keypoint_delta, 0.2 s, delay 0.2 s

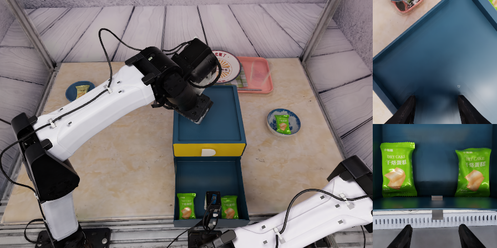R 58 618 98, 0 91 41, 100 0 0, 57. L 22 512 404, 27 89 37, 80 1 -60, 53. Camera 747, 0 82 57, 100 0 0

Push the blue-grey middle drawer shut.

R502498503496500502505500501 L500507501493503496500504491
